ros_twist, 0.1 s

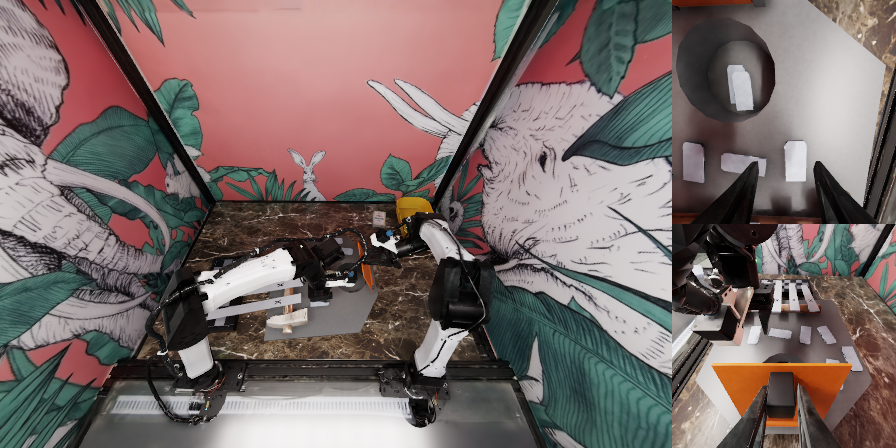R 317 -171 186, -10 89 -45, 99 12 0, 24. L 231 -31 114, 3 -23 -97, -100 -10 -1, 52. Camera -43 -67 796, 64 1 -77, 3 -100 1

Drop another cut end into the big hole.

right_twist: {linear: {x: 0.000, y: 0.000, z: 0.000}, angular: {x: 0.00, y: 0.00, z: 0.00}}
right_gripper: {position: 0.010}
left_twist: {linear: {x: -0.013, y: 0.003, z: -0.053}, angular: {x: 0.10, y: 0.03, z: 0.00}}
left_gripper: {position: 0.054}
